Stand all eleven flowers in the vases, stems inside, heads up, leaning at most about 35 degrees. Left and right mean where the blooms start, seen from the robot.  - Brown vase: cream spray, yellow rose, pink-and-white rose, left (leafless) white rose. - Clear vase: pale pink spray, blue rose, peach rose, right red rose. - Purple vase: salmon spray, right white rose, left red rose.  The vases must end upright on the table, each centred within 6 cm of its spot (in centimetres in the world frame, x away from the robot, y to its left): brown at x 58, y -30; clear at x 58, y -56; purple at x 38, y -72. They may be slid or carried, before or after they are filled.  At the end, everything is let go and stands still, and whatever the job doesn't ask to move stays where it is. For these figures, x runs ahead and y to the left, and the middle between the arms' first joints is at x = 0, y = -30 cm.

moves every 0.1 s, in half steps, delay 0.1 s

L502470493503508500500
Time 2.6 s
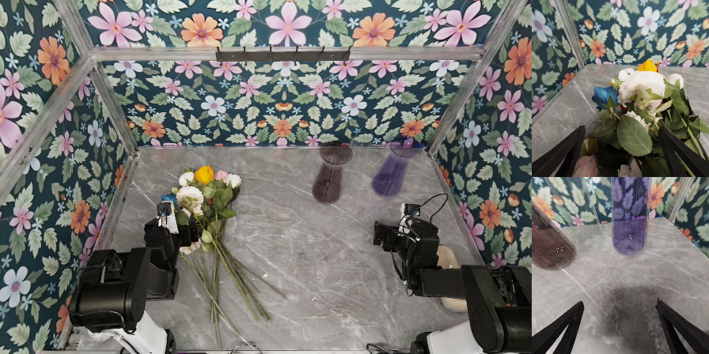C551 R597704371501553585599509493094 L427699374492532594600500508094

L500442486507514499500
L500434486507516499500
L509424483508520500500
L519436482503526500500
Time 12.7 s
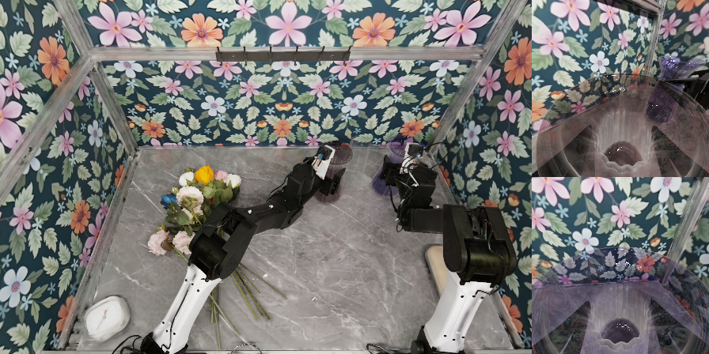C551 R606680417509519598600502490072 L547680410565514575576498435072

R500500500501500501490 L500498500500498500491
R500498500501500501490 L499498501501498501491
R500498500501500501490 L499498501501498501491
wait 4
R502472493 L491470503
R503444486 L486444505500496500490
R514446459500504500490 L459446509500492500490
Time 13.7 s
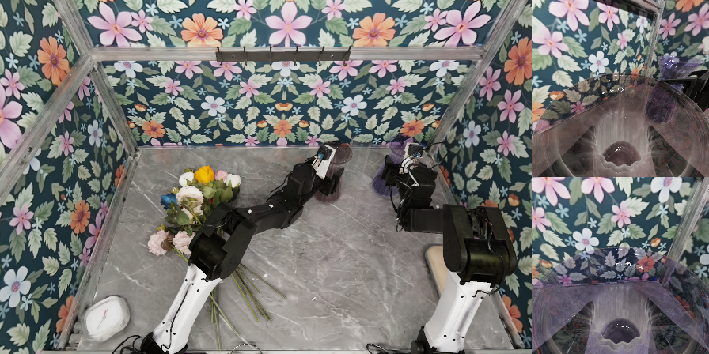C551 R606680417509519598600502490068 L547680411565515574575498434067

R522448433503508500490 L433448508501488499490
R525450410507510499490 L406450512503486497490
R526450406510510499490 L388450518504482496490
R528450407513510499490 L382452524507480496490
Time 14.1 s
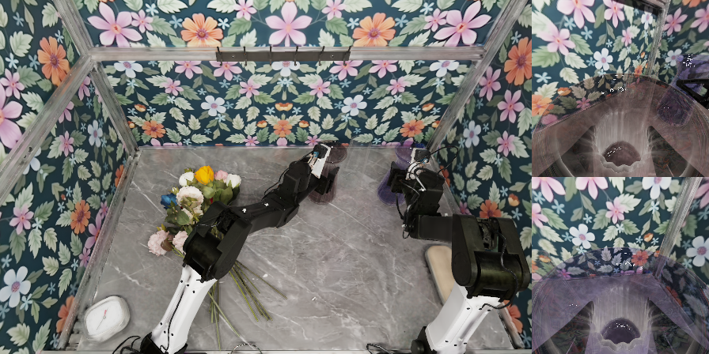C551 R609680407512524596599501487068 L541680411562519576578498437067

R529452409513510499490 L388452521509480495490
R528452410514510498490 L394452516510482493490
R528452410516510499490 L398452512510482493490
R523452417517510498490 L402454510511484495490
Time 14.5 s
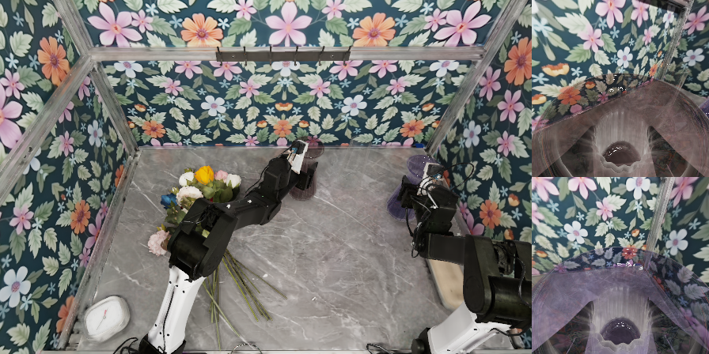C551 R614680392518525595598501481068 L525680415555520581583498444067

R519452427517508498490 L411452510511484495490
R514452440516506496490 L422454508511486495490
R507450461516504496490 L445454503511490495490
R505458470516502496490 L456460497510494496490
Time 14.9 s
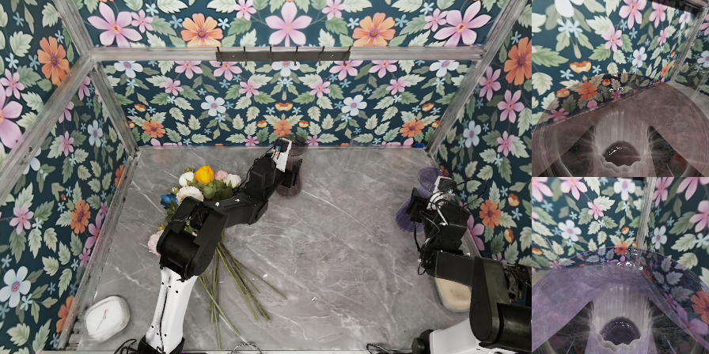C551 R618680380523526594597501476068 L513680418549519585587498451067

R502464476517500498490 L463466496510494496490
R501470475518500496490 L463472496510494496490
R501472475516500496490 L462474498510494496490
R499472482514500498490 L465474498509494497490
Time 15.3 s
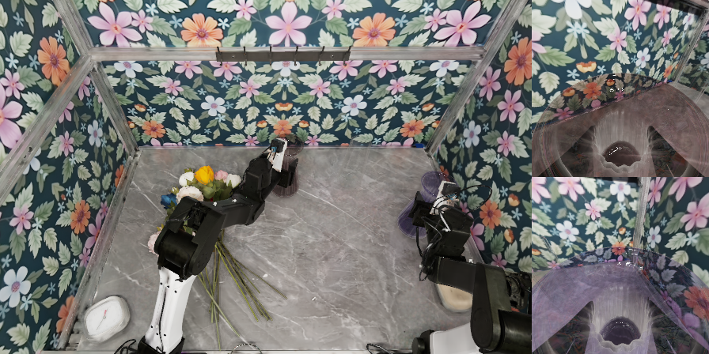C551 R619680378524524594597502475068 L511680418548518586587498451067

R498476486513498496490 L469480496507496496490
R496482490511498497490 L475486497506496497490
R495488491511498497490 L478490494506496497490
R494494494511498497490 L479496495506498497490
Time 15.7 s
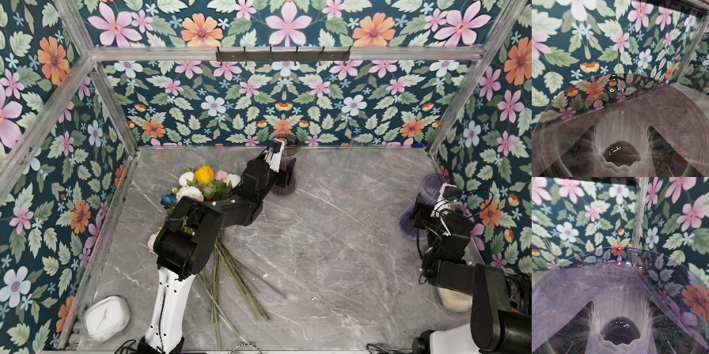C551 R619680377525522594597502474068 L509680418547517586588498452067

R494492494509498497490 L479496495504498499490
R494492494507498499490 L480494497
R496492493506498497490 L480494497
R496492493504498499490 L480494497
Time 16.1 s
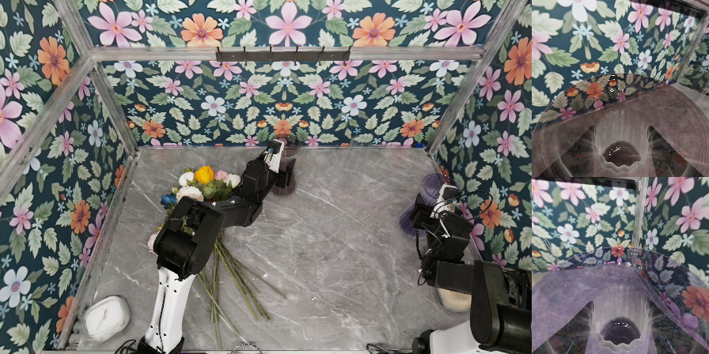C551 R619680377525520595597502474068 L509680418547516587588498452067

R496492493507498499490 L480494497
R496492493504498499490 L480494497
R494492494 L483494497
R496494496 L487494498
R497494497 L494494497
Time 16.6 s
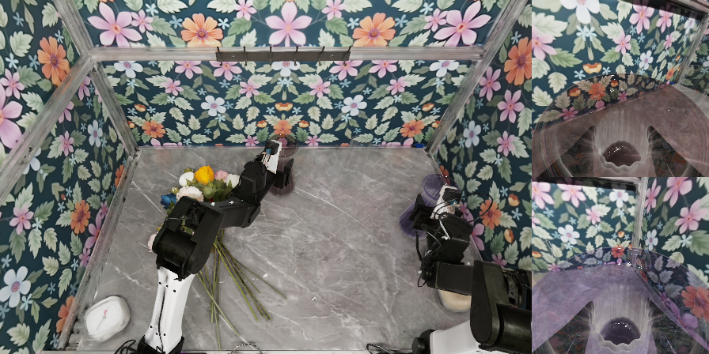C551 R619680376525519595597502474068 L507680418547515587588498453067

R497494497 L500494497
R499494499 L503494497
R499494499 L503496497
R497494500 L503496497
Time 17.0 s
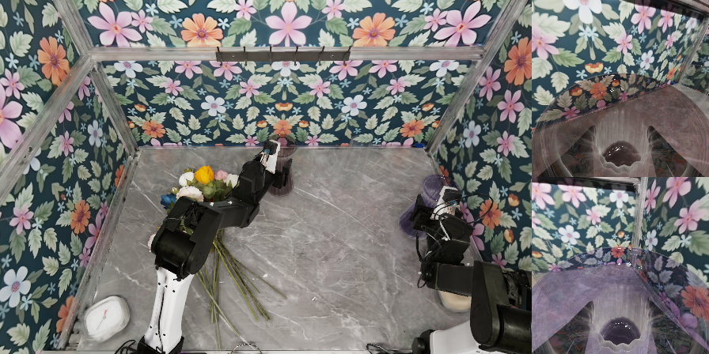C551 R619680376525519595597502474068 L507680417547515587588498453067

R499494501 L503494497
R499494501 L503496500
R499494501 L503496500
R499494501 L503496500
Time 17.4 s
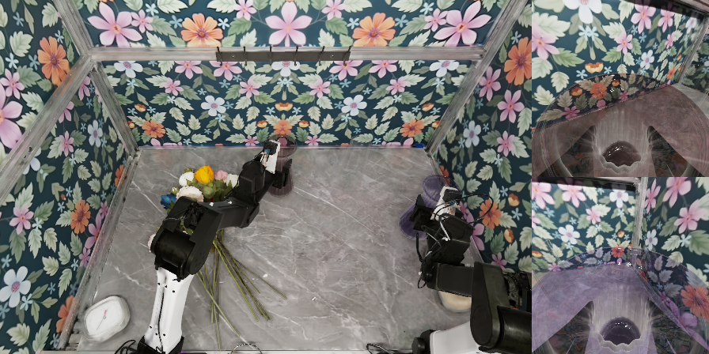C551 R619680375525519595597502474068 L506680417547515587588498453067

R499494501 L503496500
R500494503 L503496500
R500494503 L503496500
R500494503 L503496500
R500494503 L503496500
R500494503 L503496500
R500494503 L503496500
R500494503 L503496500
R500494503503500500519 L501496501501500499520
R500494503503500500519 L501496501501500499520
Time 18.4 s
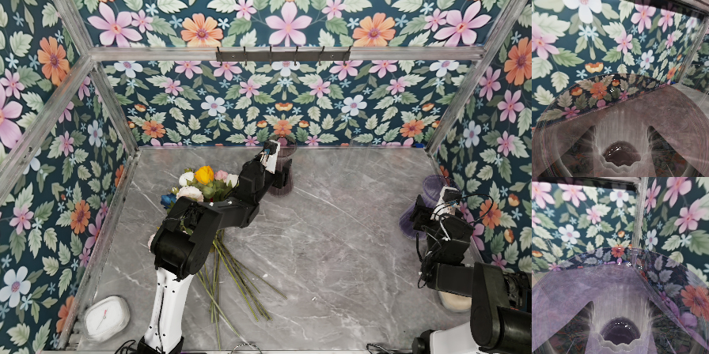C551 R619680375525519595597501475070 L506680417546515587588498453069

R501496501503500500514 L501496501501500499514
R500510500
R500520500493500501500
R499522499491500503500
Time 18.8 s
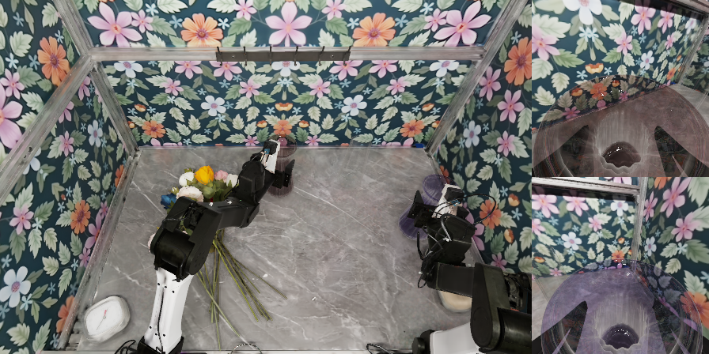C551 R619676376525515596597502475086 L506680417547515587588498453085

R501522499493500501500
R501522499493500501500
R494520473493500501500 L488498476
R486518447493500501500 L474496453
R481514422493500501500 L462496428
R478504413 L457492420
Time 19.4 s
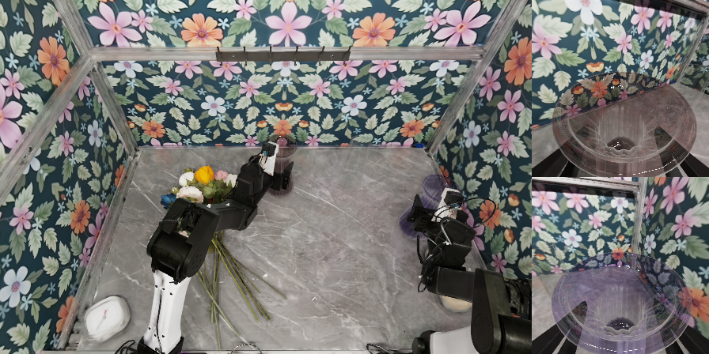C551 R618677370525516596597501475086 L504679412546516587588498453085

R470500419496494501500 L455494421497494497500
R462506425493488504500 L454502422492490497500
R449506441490476504500 L448512428479482498500
R437506455486466505500 L442520433469476496500
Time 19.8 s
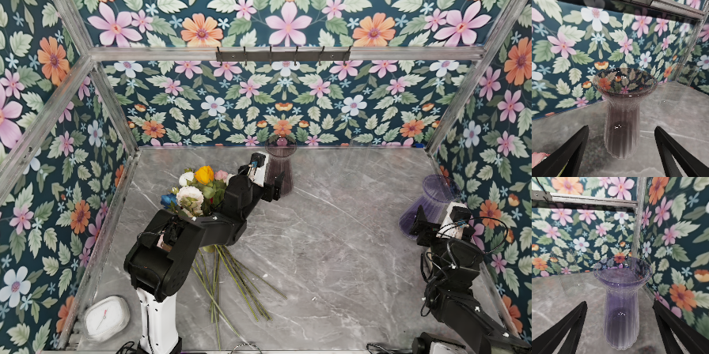C551 R614671359522510597598501478086 L497676401544516588590497456085

R427510473483456505500 L446534441456472497500
R423510485480450505500 L446554446449468499500
R420496494483448505500 L445574448441466501500
R415476495490444504500 L441588446436464503500
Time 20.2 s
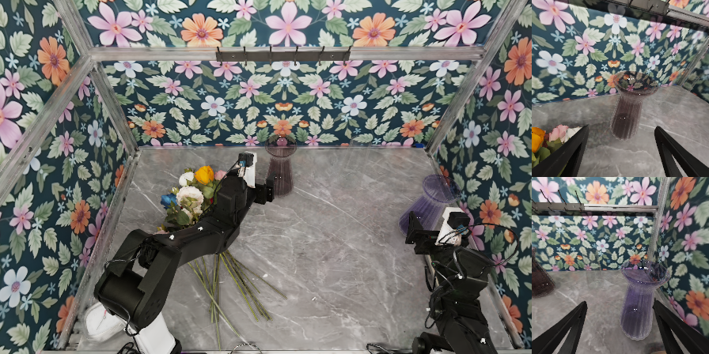C551 R604667356502512599600502498086 L490670394534524591594488468085

R414464491494444503500 L439590445435464504500
R414462491496444501500 L439580445436464503500
R414462491496444501500 L441566446439464503500
R414460488497444503500 L441556443441462501500
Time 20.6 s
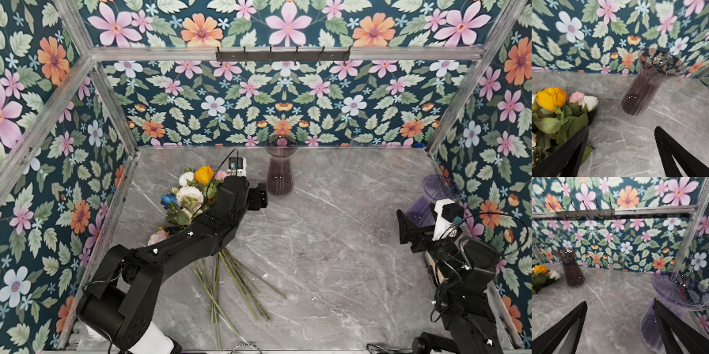C551 R593660357476512596597503523086 L482676387520546587597481488085

R413462486497442503500 L439556439441462501500
R411462488496442501500 L438560435441462501500
R413462486496442501500 L435562432439462503500
R414458485496444501500 L431560430439462503500
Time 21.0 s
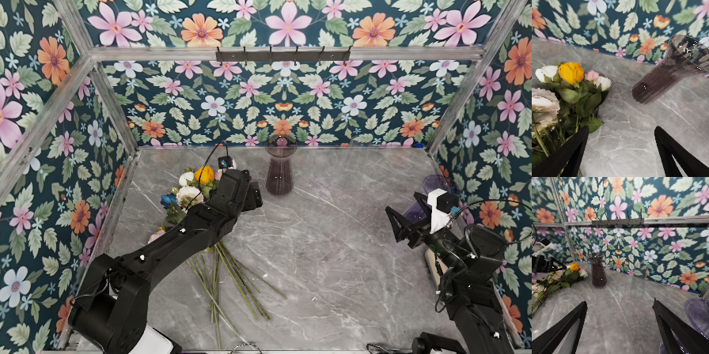C551 R580650359448510585586503552086 L475678381508566575597477511085

R416460484497444503500 L431556430439462503500
R416458481499444501500 L427556429438460504500
R417458482499444501500 L427558426436462505500
R420456482499446501500 L433564423435462504500
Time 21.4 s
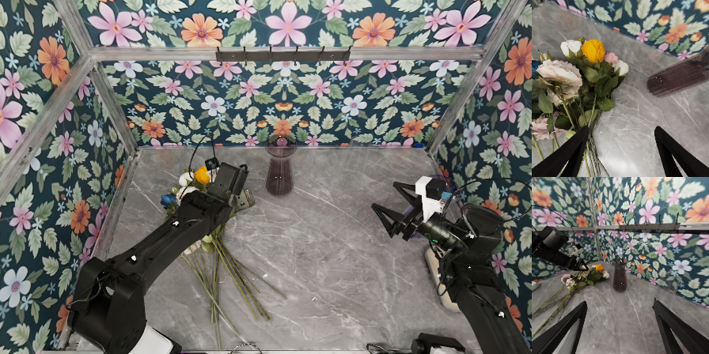C551 R568644359429510570571503571086 L469677376499578563593477529085

R444472484497462503500 L448570434445474506500
R451476483496466501500 L454568434445476506500
R456478486496468501500 L458562435448478506500
R454474489496468501500 L459554442450478503500
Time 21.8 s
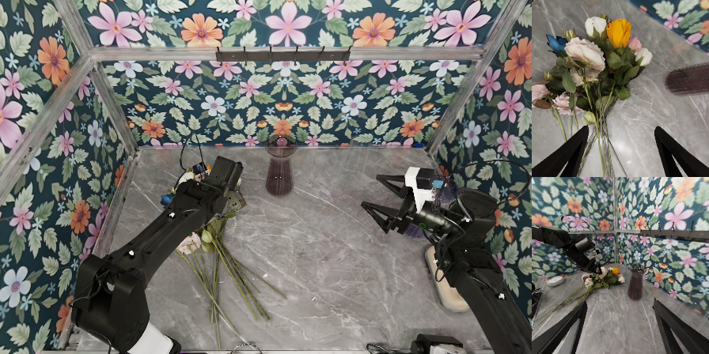C551 R559638359416509554554502584086 L462680370493588548588483545085

R465484492494476503500 L466550447457482505500
R472492491493480501500 L469548447459484503500
R475492494493482501500 L473546451460486505500
R475488494494482503500 L473544454463488505500
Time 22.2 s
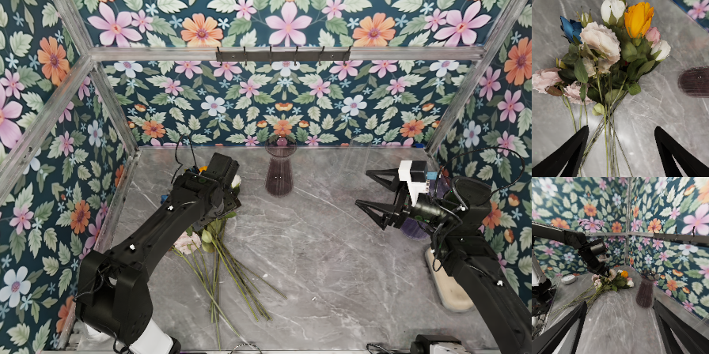C551 R553634358410508543544501590086 L459681367491592537584487553085

R476492495493484501500 L474544455463488505500
R479494495493486501500 L476544454466488505500
R480492497496486501500 L476540457466488505500
R480494497493486501500 L476540457466490505500
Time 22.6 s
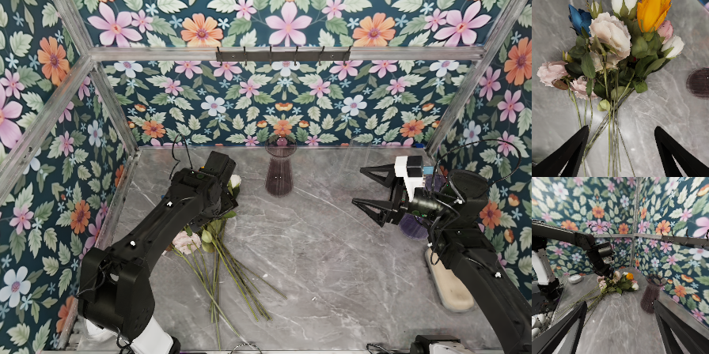C551 R549632358407507536536501593086 L457682365490595530581490558085

R483498497493488501500 L477538458467490506500
R487498498494492500500 L480540461470492506500
R492500497494496500500 L484538463472494505500
R493502498494498500500 L485536467474496505500
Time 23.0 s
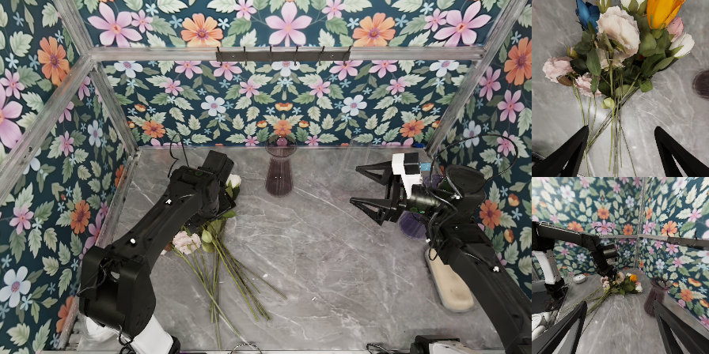C551 R547631358406507532532501595086 L456682364490596527579492560085

R494506500493498501500 L487536469474496505500
R496508501493498501500 L487536469476496506500
R497508500493498501500 L488536470476496506500
R497508500494498500500 L488530473480498505500
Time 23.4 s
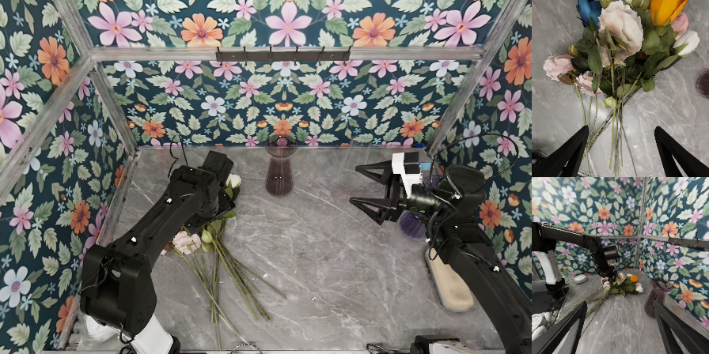C551 R547631358405507531532501595086 L455684363489597522579495561085

R497506500 L491520476484498504500
R499506501 L493510484491498503500
R499504501 L497506489
L497506494
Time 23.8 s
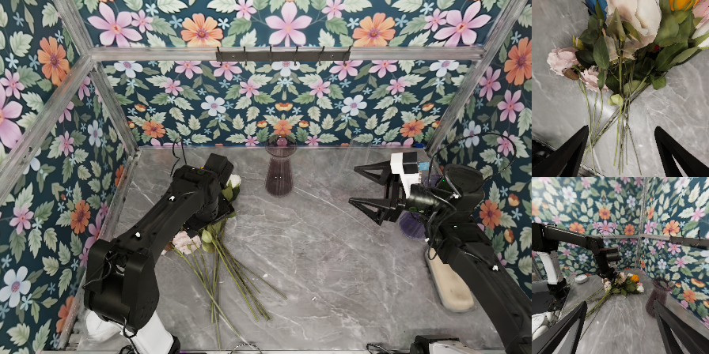C551 R547631358405508531531503595086 L454686360487598517578499562085

L500504497
hold
hold
hold
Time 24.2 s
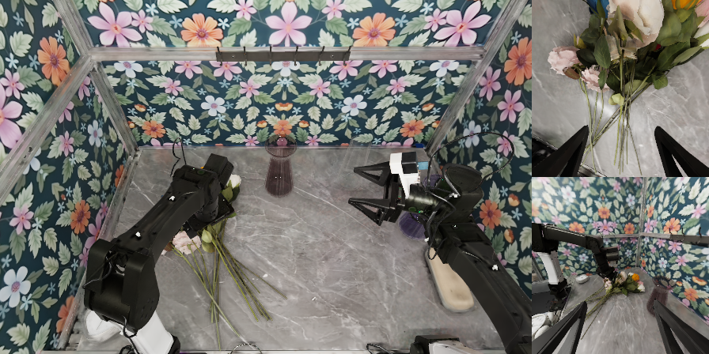C551 R547632358405508530531504595086 L454686360487598517578499562085

hold
hold
hold
hold
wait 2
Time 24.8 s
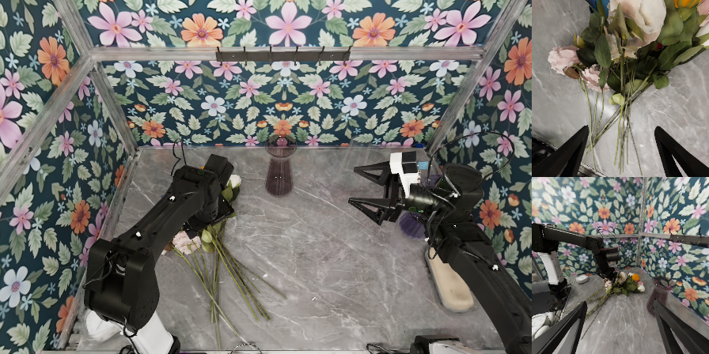C551 R547631358405508530531504595086 L454686360487598516578500562085

hold
L499500501500500500460
L499500501500500500460
L500500500500502500460
L500500500500502500470
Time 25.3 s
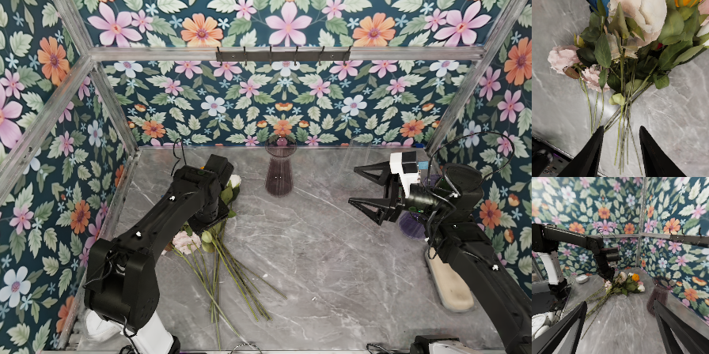C551 R547631358405508530531504595086 L454687360487598516578500562042

L500500500500502500479
L500498500500502500494
hold
hold
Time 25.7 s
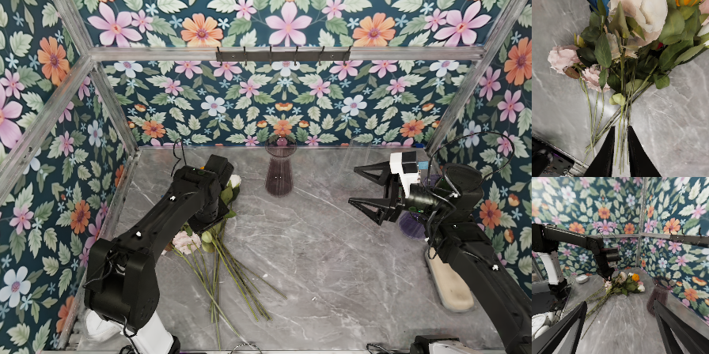C551 R547631358405508530531504595086 L454687360487598516578500562017

hold
L497522508503500500500
L494546514504498502500
L491566522506498503500
L489568532510496504500
L489544535511496503500
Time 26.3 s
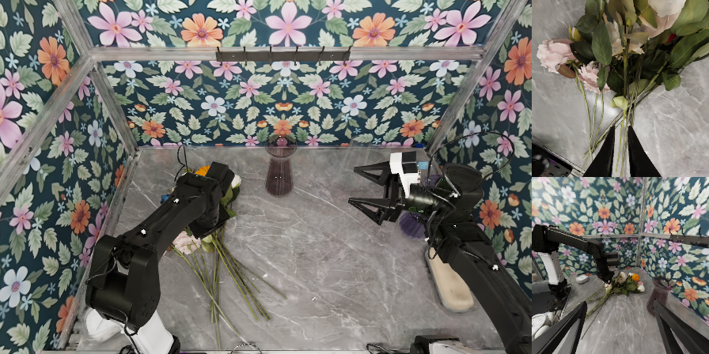C551 R547631358405508530531504595086 L453694359486598514578502563017

L489536535513498502500
L489530535513498502500
L488528528510498502500
L488528525508498503500
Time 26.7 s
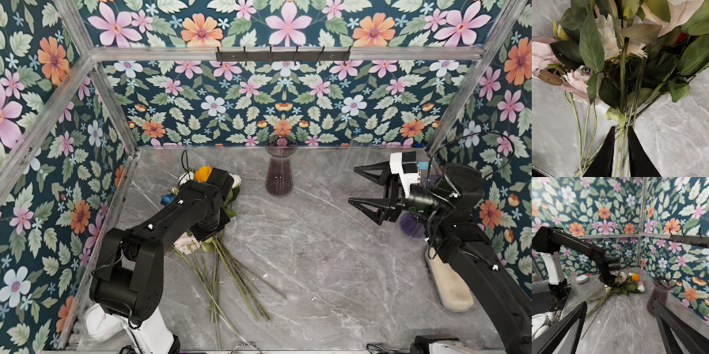C551 R547631358405508530531504595086 L453702362486598516577501563017

L488522522507500502500
L487520521506500503500
L490514518506500503500
L491514517
